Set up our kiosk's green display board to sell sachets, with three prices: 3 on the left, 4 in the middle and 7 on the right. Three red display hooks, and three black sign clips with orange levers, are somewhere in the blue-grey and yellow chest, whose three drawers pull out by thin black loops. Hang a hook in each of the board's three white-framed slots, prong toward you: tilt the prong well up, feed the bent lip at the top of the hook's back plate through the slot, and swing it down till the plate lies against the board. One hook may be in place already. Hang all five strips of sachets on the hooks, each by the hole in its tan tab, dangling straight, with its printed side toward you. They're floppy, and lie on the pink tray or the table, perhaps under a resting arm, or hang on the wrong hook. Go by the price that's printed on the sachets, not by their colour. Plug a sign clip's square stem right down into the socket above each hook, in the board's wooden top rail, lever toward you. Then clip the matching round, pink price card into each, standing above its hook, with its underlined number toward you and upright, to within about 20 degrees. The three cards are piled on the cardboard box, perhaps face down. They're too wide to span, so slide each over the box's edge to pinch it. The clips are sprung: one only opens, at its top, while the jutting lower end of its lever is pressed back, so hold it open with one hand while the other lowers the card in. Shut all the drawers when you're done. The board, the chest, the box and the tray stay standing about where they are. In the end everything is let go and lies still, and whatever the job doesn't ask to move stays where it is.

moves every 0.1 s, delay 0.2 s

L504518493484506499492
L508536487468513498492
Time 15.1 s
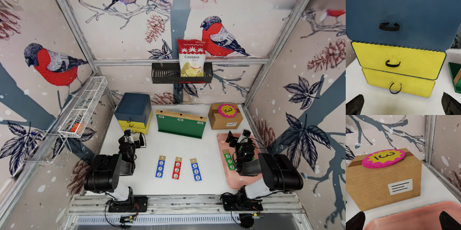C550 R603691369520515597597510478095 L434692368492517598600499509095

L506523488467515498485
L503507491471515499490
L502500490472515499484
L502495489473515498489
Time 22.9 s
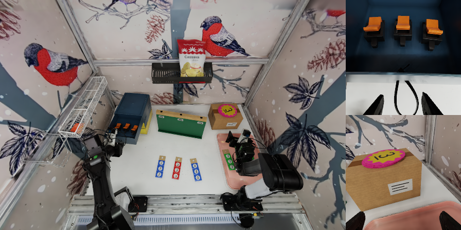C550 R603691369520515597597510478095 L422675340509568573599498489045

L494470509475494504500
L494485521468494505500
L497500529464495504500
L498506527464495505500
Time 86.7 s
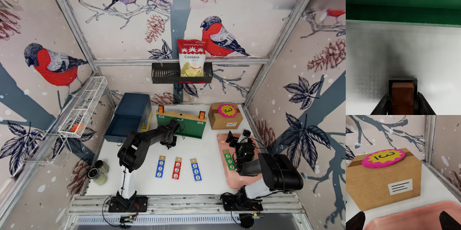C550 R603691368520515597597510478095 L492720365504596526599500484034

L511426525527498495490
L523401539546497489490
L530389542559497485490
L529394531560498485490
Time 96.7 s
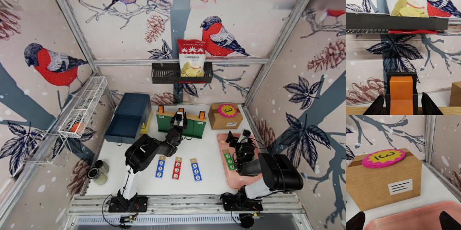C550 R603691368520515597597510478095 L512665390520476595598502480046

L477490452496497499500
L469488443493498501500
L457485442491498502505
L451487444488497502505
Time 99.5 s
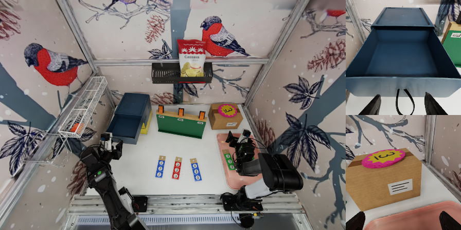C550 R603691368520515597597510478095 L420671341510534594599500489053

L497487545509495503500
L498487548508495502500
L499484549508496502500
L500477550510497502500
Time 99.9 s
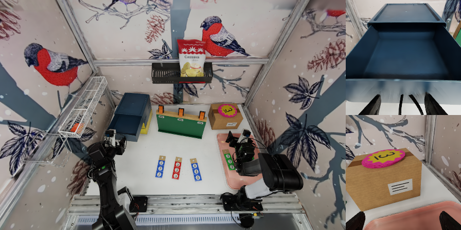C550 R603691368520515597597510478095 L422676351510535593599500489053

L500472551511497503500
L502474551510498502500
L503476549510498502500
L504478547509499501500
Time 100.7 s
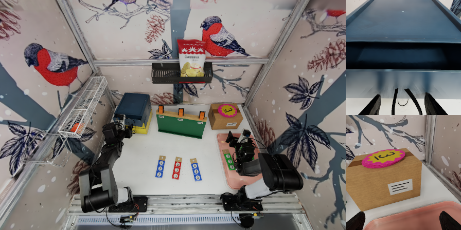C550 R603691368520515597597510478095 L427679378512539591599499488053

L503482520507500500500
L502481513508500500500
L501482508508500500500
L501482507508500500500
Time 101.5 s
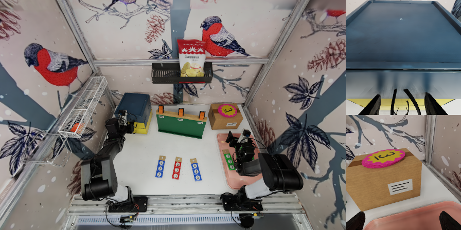C550 R603691368520515597597510478095 L428679385513538591599499487053

L500490503504500501500
L499493502
L500496501
L500498500
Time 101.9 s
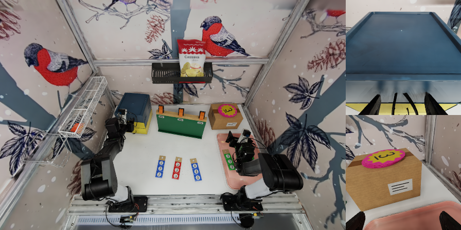C550 R603691368520515597597510478095 L428675386512534593599500487053

L500498500
L500498500
L500498500
L500498500
hold
L500498500
L500498500
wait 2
L499499494
L498500489499501500500
L498501482
L500506476498502499500
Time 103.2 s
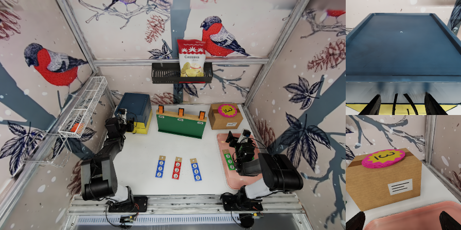C550 R603691368520515597597510478095 L428675386512533594599500487053

L498514469496502499500
L497521464494501499500
L496523471495500500500
L495524478496499501500
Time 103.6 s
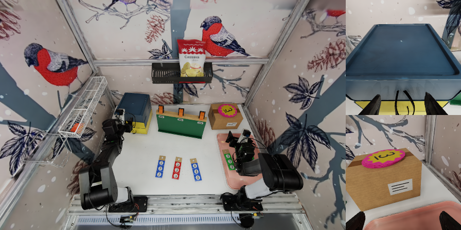C550 R603691368520515597597510478095 L427670381512528595599501487053

L496540489494499501500
L496553495492499501500
L497559499490499501500
L496560500488498500500
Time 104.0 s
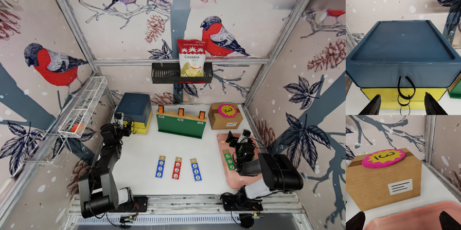C550 R603691368520515597597510478095 L426672377511528595599503488053

L497545497490498500500
L498534502493498500500
L501529505493499499500
L502530508493500499500
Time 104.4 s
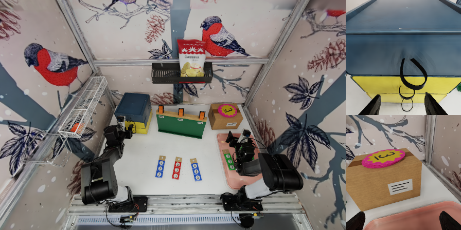C550 R603691368520515597597510478095 L425683379509534594599502489053

L501525506493499499500
L500518506495499499500
L501516504495500499500
L501518505495500499500
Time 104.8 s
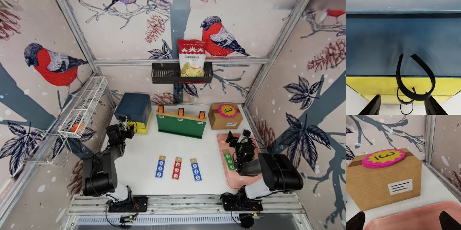C550 R603691368520515597597510478095 L426688382510537592599502489053

L502520504494500498500
L503522503494500498500
L502521502494500498500
L501519500494500498500
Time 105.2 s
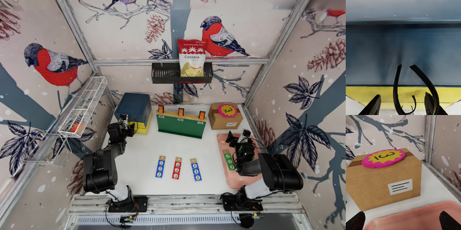C550 R603691368520515597597510478095 L426688385510537592599502488053

L500518498495500498500
L500517496495500498500
L500517496495500498500
L500517496495500498500
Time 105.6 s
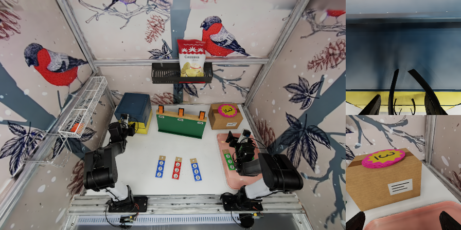C550 R603691368520515597597510478095 L427688386511538592599502488053

L500517496495500498500
L500516496495500498500
L501512496496500499500
L501508496
L501507496
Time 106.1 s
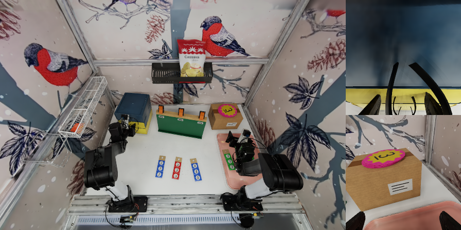C550 R603691368520515597597510478095 L427691386511539591599501487053

L501507496
L502506496
L502505497
L500504497
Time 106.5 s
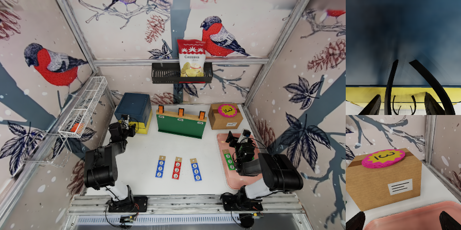C550 R603691368520515597597510478095 L427691386511540591599501487053

L500502498
hold
hold
hold
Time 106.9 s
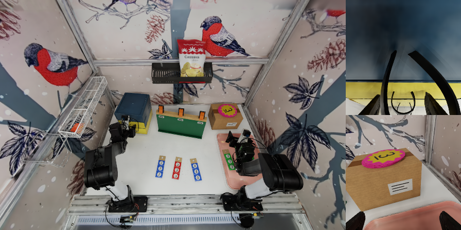C550 R603691368520515597597510478095 L427693385511542590599500487053

L500499500501500500466
L500499500501500500466
L500498501501500500481
L500498501501500500491
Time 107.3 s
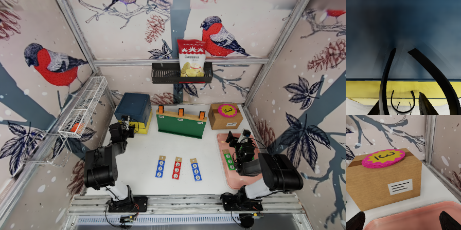C550 R603691368520515597597510478095 L427693385511542590599500487034

L500498501501500500491
L500498501501500500491
L500505487495501500490
L500512474490502500490
L502517465486502500490
L502519455483503499490
L502520449482503499490
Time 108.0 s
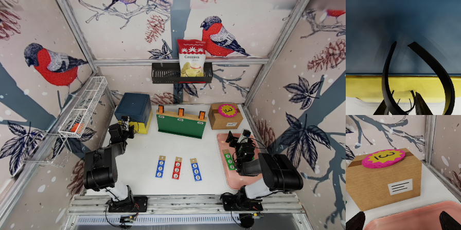C550 R603691368520515597597510478095 L427693383511543589599500487029

L503520454483503498490
L504521451482503498490
L504521449481503497490
L505521454482503497490
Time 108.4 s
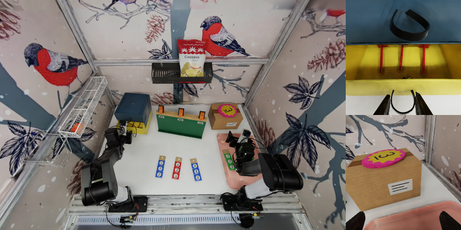C550 R603691368520515597597510478095 L425693372511550586599501487029

L506521450482503496490
L507521449482503496490
L508521452483503495490
L508519455483502495490
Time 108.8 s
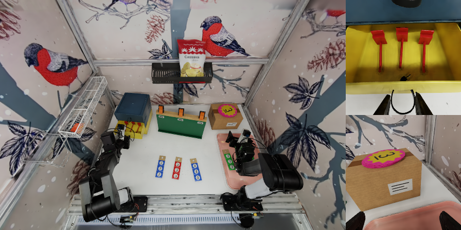C550 R603691368520515597597510478095 L424693362511557582599502486029

L508517459485502495490
L508516460485502495490
L508516464487502495490
L502508471491499496490
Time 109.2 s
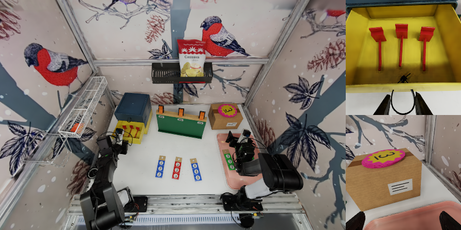C550 R603691368520515597597510478095 L423693352510562578599503485029

L496500476496497498490
L497500481496497497490
L498500487497497497490
L498500493497497497490
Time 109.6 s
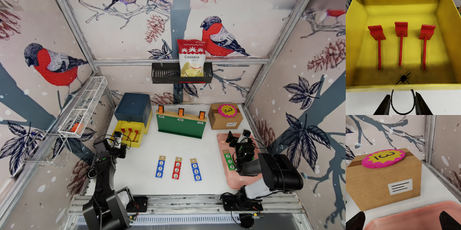C550 R603691368520515597597510478095 L422693347510564576599503485029

L499500494497497497490
L499500494497497497490
L499500494497497497490
L499500495497497497490
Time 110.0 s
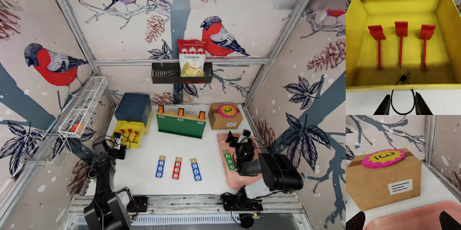C550 R603691368520515597597510478095 L422693346510564576599503485029

L499500496498497497490
L499500497498497498490
L499500498498497498490
L499500499499498498490
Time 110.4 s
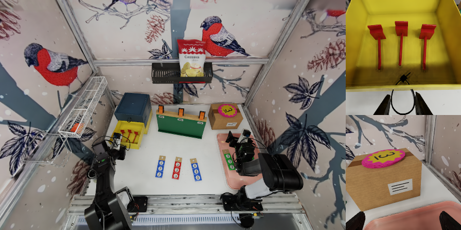C550 R603691368520515597597510478095 L422693345510565575599502485029

L499499500499498498490
hold
hold
hold
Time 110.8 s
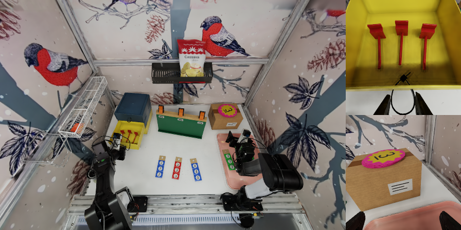C550 R603691368520515597597510478095 L422693344510566574599501486029

hold
hold
L499501501500499499518
L499501501500499499518
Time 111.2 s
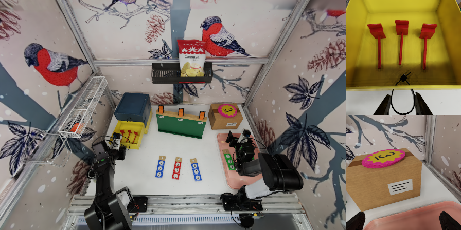C550 R603691368520515597597510478095 L422693344510566574599501486029

L499499502501502503514
L500496504503506507500
L500496505504506508500
L500496505504506508500
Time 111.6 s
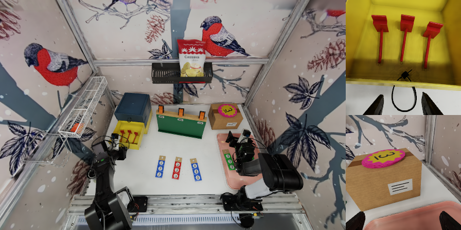C550 R603691368520515597597510478095 L422694343510568573600493494046

L500496504504506508500
L500497503503505506500
L503497497499504503500
L506496490496503500500
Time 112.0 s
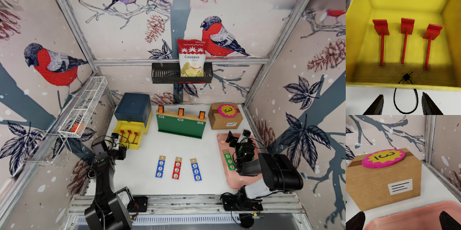C550 R603691368520515597597510478095 L421693344509567574600496492046

L506490488496502498500
L505483489496501498500
L503478493497501499500
L501476496
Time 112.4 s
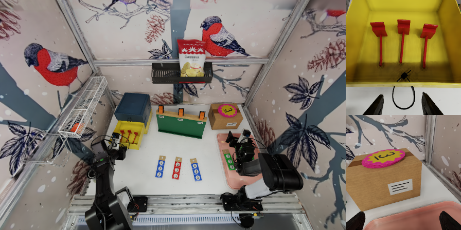C550 R603691368520515597597510478095 L422691343509568573599499488046

L499478503498500500492
L498480509499500500492
L498486518499500500493
L499489526
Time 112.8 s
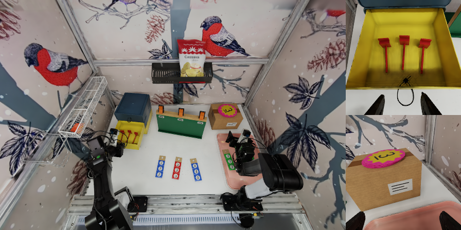C550 R603691368520515597597510478095 L421681344508566574599502487041

L502490533499500498500
L502488539
L502488543503499498500
L501488545504499498500
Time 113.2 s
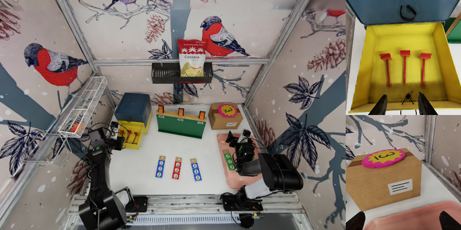C550 R603691368520515597597510478095 L421678353510567573599503484037

L499490536504498499500
L499500530504498499500
L499508525504498499500
L500513521503498499500
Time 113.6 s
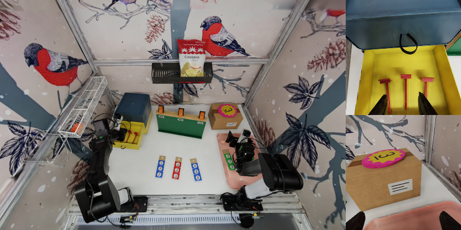C550 R603691368520515597597510478095 L423675365512565575598503481037

L501518513500498498500
L502520504498498497500
L502522499496498496500
L503522497495499496500
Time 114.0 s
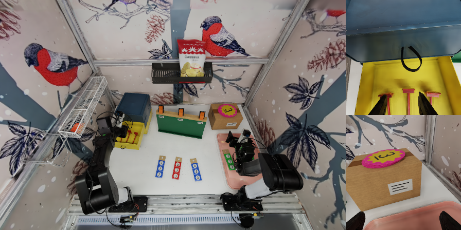C550 R603691368520515597597510478095 L423677371512563577598505481037

L503521497494499496500
L504521496494499496500
L504521496494499496500
L504521495494499496500
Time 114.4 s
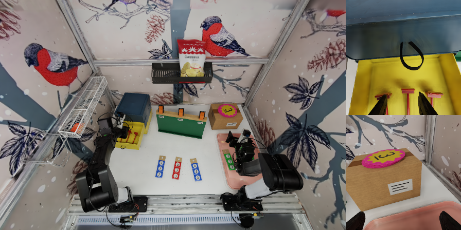C550 R603691368520515597597510478095 L423681372512564576598504481037

L504520495495499497500
L503517496496499497500
L503514496496499497500
L502512497497498497500
